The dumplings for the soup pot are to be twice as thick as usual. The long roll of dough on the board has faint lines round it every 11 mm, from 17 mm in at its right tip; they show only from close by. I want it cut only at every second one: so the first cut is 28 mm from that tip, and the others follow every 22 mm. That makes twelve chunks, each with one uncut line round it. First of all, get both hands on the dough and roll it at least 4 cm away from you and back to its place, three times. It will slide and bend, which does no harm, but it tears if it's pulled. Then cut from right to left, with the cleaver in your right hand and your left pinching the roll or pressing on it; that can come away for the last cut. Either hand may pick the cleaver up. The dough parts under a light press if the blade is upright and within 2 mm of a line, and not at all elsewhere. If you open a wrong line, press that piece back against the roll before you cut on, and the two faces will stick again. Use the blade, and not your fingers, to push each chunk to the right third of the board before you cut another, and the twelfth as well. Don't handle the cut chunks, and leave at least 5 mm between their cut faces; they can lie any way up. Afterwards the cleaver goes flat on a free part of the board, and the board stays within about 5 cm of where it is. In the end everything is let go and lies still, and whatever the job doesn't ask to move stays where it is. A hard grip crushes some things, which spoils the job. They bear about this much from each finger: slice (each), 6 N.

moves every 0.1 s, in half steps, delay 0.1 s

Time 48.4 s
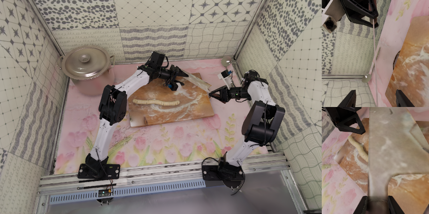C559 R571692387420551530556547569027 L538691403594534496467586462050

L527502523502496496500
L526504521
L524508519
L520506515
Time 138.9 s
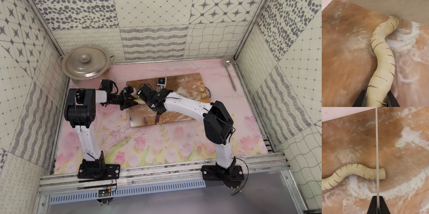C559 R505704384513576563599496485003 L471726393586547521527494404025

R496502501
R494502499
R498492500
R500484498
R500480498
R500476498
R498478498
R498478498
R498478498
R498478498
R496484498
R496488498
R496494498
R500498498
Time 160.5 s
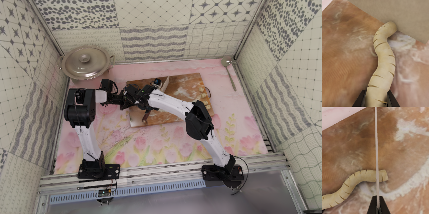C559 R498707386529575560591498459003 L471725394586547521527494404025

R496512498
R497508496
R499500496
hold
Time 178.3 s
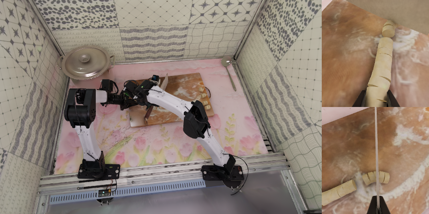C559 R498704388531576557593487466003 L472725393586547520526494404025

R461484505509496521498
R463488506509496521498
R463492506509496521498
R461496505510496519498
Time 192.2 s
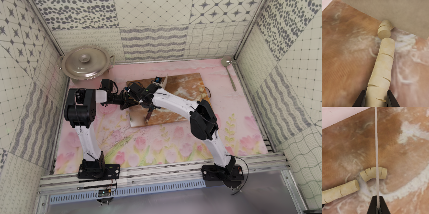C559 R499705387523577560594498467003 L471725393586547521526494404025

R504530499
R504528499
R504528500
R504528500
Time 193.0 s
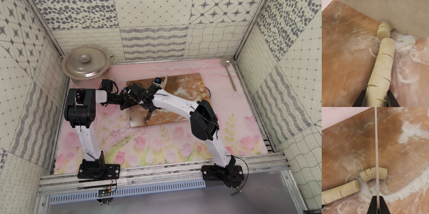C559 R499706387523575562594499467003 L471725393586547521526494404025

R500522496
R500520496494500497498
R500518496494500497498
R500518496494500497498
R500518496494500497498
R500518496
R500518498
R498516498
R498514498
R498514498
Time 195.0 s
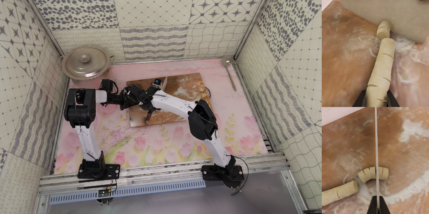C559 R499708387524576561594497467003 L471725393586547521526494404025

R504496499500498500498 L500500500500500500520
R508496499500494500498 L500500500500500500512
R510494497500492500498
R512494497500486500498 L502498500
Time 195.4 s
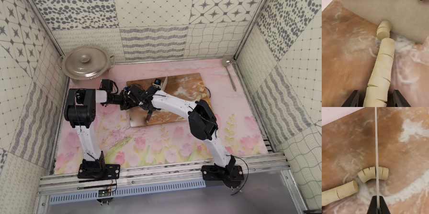C559 R499708387523576561594498467003 L471725393586547521526494404044

R514494498498482498498 L504498500
R516494498499478496498 L512496499500504500500
R518494498499476494498 L520492500500506502500
R522494499499474492498 L536492500500516504500
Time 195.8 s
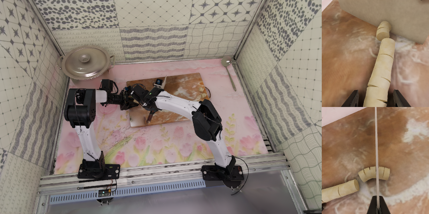C559 R499708387516576563596502473003 L472725394586547520526495404044

R525494497499474490498 L547496496499522506500
R529492497499474488498 L551506492497528510500
R529492497499476488498 L546524484491528511500
R530492500500480486498 L537534478487524510500
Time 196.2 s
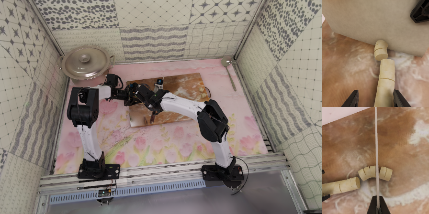C559 R500708387507577563598505483003 L480720396587548512514500401044

R531492498502480484498 L527536475487520510495
R532492498502482484498 L521532476489516511495
R534492498502484484498 L518530482491514509495
R534492500502486484498 L516530484493512509500
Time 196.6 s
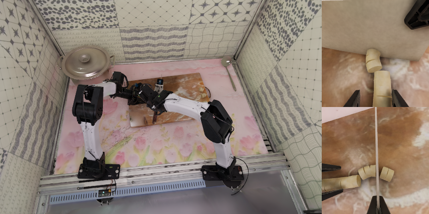C559 R500708387502577564599505491003 L485721395587550503505498400040

R538492499502486484498 L514534486491508509500
R540492499502484482498 L514534488491506509500
R540492499502486482498 L509534489493504507500
R540492499502488482498 L507532491493504507500
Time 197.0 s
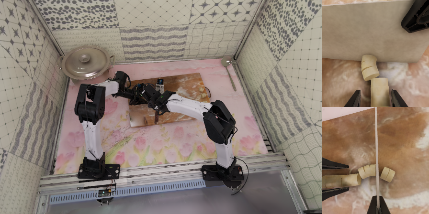C559 R500708387497577563600506497003 L487722394586551500501497400039

R540492499504490482498 L505530491493502507500
R540492499504492482498 L503530492493502507500
R538492501504496482498 L503528492493502505500
R538492501504498482498 L501528492493500505500
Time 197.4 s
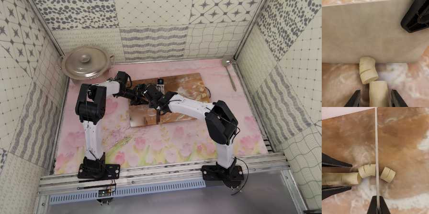C559 R501708387495577563600506501003 L488722394586551499501497400039

R538492501504498482498 L501528494493500505500
R538492501504498482498 L501526494493500505500
R536492500504500484498 L501524494495500505500
R530492502504502486498 L499516496
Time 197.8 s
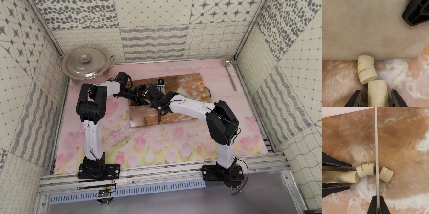C559 R502709386496578563600503503003 L488725393585552498501495400039

R524492503503504488498 L499508496
R522492503503504492498 L498506498
R518492504503506494498 L498506498
R512492503504506497498 L498506498
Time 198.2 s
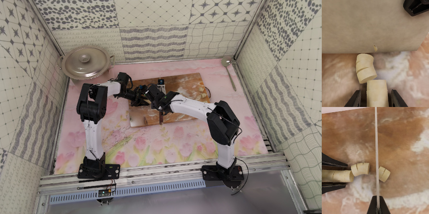C559 R505709386499578563600498504003 L488725393585553498501496400039

R505492505 L499504496
R499492506 L498504498
R495492507 L498504498
R493492507503500506498 L499504496
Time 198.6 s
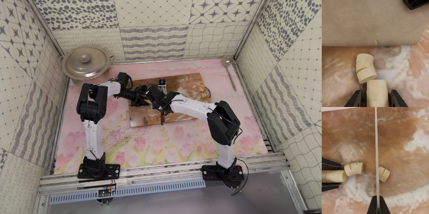C559 R506709386502577563600496502003 L488725393585553498501496400039

R493492507503500506498 L498504498
R493492507503500506498 L498504498
R493494505 L499504496
R494494503 L499504496
R494494503 L498504498
R492494503 L499504496
R492494503 L498502498498500500495
R492494503 L498502498498500500495
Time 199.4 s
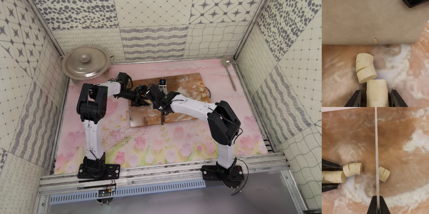C559 R507709386502577563600496501003 L488725393585553498501495400037

R492494503 L500502498498500500495
R492494503 L500502500500500500495
R492494503 L500502502500500500495
R492496503 L500502504502500500495
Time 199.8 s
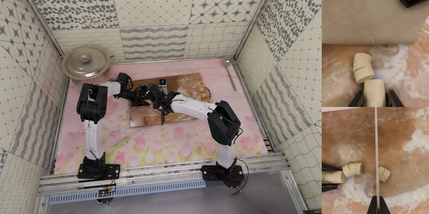C559 R507709386502577563600496501003 L488725392585553497501494400031

R492496501 L500502504502500500495
R490496501 L499502506502500500495
R490496501 L499502506504500500495
R492496501 L501502506504500500495
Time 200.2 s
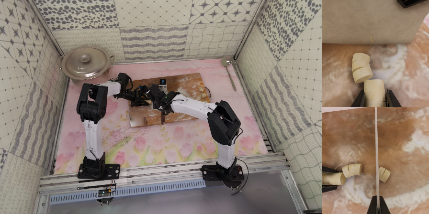C559 R507708386502577564600496501003 L488725392585553497501493400027

R492496499 L501502506504500500495
R492496499 L499502508
R494498499 L499502508
R494498497 L501502506
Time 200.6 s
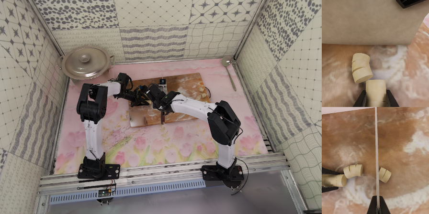C559 R506708387501577564600497501003 L488725392585553497501493400024

R496498498 L501502506
R496498500 L499502506
L499502506
L501502506
L501502506
L499502506
L499502506
L499502506
L499502506
L499502506
L499502506
L501502506
L501502506
L499502506
L501500508
L501500510
L503500512
L504498519
L505498523
L507500527
L507500527508500501500
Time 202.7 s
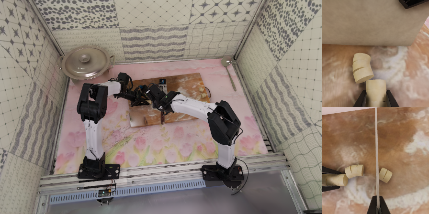C559 R506708387501577564600498501003 L488725392585553495501490401024

L509502527510500499500
L509502527512500499500
L509500527512502499500
L507500527514502500500
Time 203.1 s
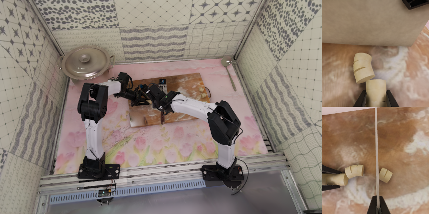C559 R506708387501577564600498501003 L488725392585553495501488401024

L507500527514502500500
L507502525516502500500
L507500527516502500500
L507500525516502500500
L507500525516502500500
L507502525516502500500
L507500525516502500500
L507500525516502500500
L507500525516502500500
L507500525516502500500
R502500498 L500498514516502500500
R504500499 L494494503516502500500
R508500497500496498498 L488490503516498500500
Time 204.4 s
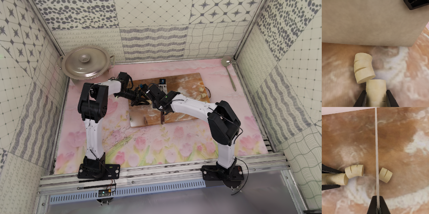C559 R506708387501577564600498501003 L488725393585553495501488401023

R513500496500494498498 L484486502514492500500
R515500494500490500498 L481488504510486501500
R519500494500490500498 L479488506504480502500
R520502498500488500498 L481488508498476504500
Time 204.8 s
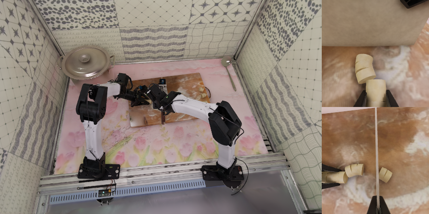C559 R507708386499577564600497505003 L488725393586551502503497400023

R518502502500486500498 L483488510494472503500
R518504502500482500498 L489488509492474503500
R518504504500480498498 L491490505491476505500
R517504506500480498498 L494492501491480505500
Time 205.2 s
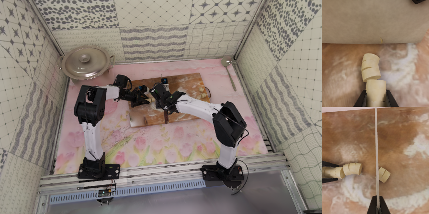C559 R509707387494577563599498511003 L488725395586550510513498401023

R517506506500482498498 L494492497491486505500
R514508504500484498498 L495496495491490505500
R512508501500486498498 L493500493491492505500
R508506499500490498498 L493498491491494505500
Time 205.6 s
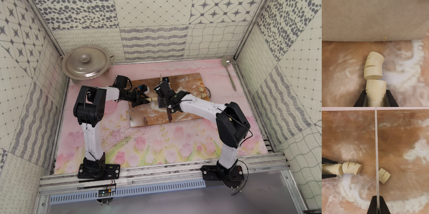C559 R511707388489577562598498519003 L488725396585550513517497401023

R508506497 L493498491493494505500
R508506497 L493498491493496505500
R508506497 L493498491493496505500
R508506497 L491498491493496505500
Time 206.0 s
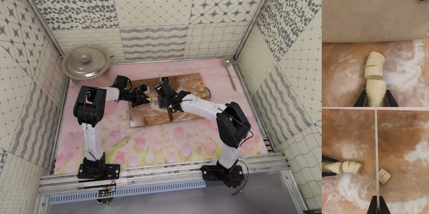C559 R511707388488577562598498521003 L488725396585550513517497402023

R506506497 L493498491493496505500
R506506497 L493498491493496505500
R504506499 L493498491493496505500
R504504499 L493498491493496505500
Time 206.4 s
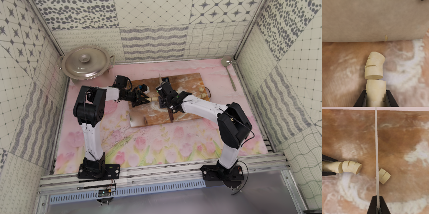C559 R511708388487577563598498522003 L488725396585550514517497402023

R504504499 L493498491493496505500
R504504499 L493498491493496505500
R504504499 L493498491493496505500
R502504498 L493498491493496505500
R502504498 L493498491494498503500
R502504498 L493498489494498503500
R502504498 L493498489494498503500
R502504498 L495498489494498503500
R502504498 L495498489494498503500
R500504498498504500498 L497496494494496503500
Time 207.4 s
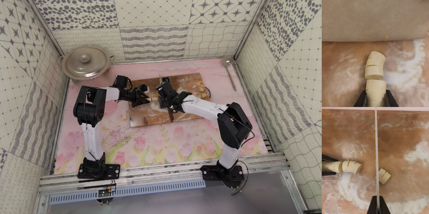C559 R512708388487577563598498522003 L488725396585551514518497402023

R498502500498506500498 L496494500494494503500
R492502499498512498498 L498492504496494501500
R486502500500518498498 L497488506496494500500
R479502506500522498498 L497490506496494500500
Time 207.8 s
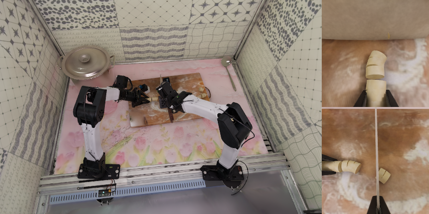C559 R512707388490578562598498518003 L488725396584552515520496402023

R471504509502524498498 L498490504
R467504508502526500498 L498494504
R467500508504526500498 L498498504
R467496508504524502498 L498498504
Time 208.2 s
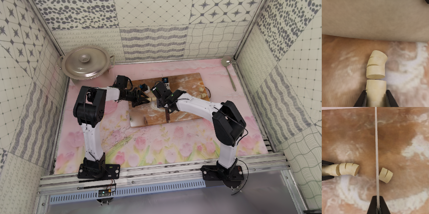C559 R509708388498578562600497507003 L488725396584553515521495402023

R469498508504522502498 L498496504
R475498507506516503498 L498496504
R477498505506512501498 L498496504
R475500505504508500498 L498496504
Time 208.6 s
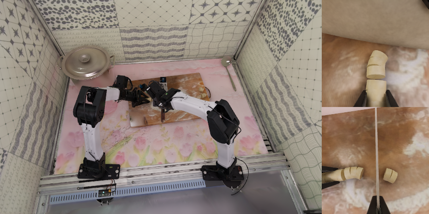C559 R507708389503578562600497499003 L488725396584553515521495402023

R469498508504506500498 L498496504
R467498508506504501498 L498496504
R471500507506502501498 L498496502
R473500505 L498496502
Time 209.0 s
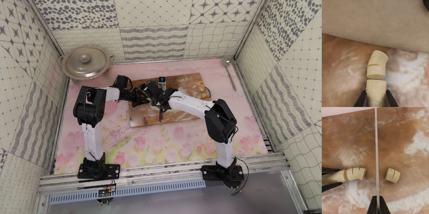C559 R505708389504578562600497498003 L488725397584553515522494403023

R477500507 L498498502
R479498507
R479498507
R479498507 L498496502
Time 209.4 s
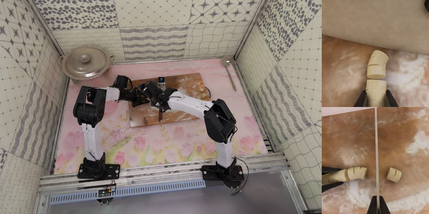C559 R505708389504579562600497498003 L488725397584553515522494403023

R479498507
R483500506
R490500503
R496498503
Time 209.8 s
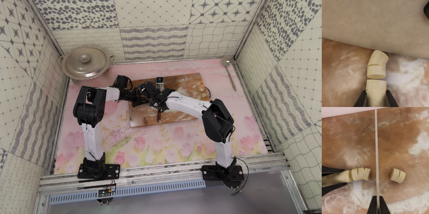C559 R503709389504578563600497498003 L488725397584553515522494403023

R497496506
R498496504
R498498504
hold
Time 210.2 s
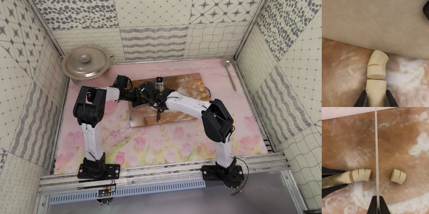C559 R502708390504577564600497497003 L488725397584553515522494403023

hold
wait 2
R498500500
R496500500
R492500499
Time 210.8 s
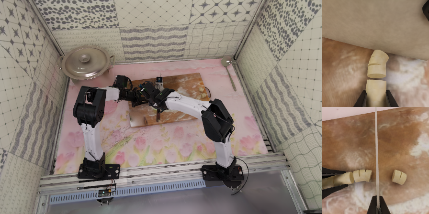C559 R502708390504577564600498497003 L488725397583553515522494403023

R490502497498498498498
R486502496498496498498
R487504492498494498498
R487504490498494498498
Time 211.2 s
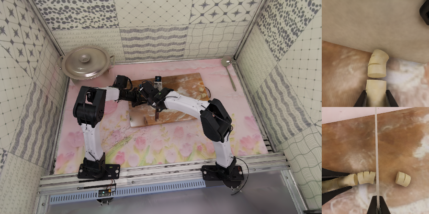C559 R500708391503576565600498498003 L488725397583553516522494403023

R487504492496494498498
R483504492496492498498
R479504491496492498498
R479506489496492498498
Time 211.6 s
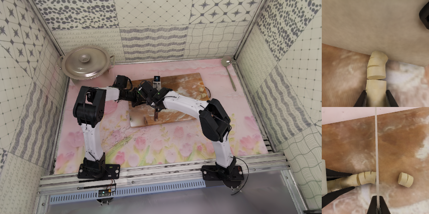C559 R498707391502576565600498498003 L488725397583553516522494403023

R479506487496492498498
R479506487496490500498
R479504487496490500498
R479504487496490501498
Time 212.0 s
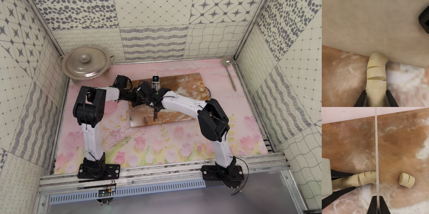C559 R498708391504576565600496499003 L488725397583553516522494403023

R479504487496492501498
R481504488496492503498
R481504488496492503498
R481504488496492503498
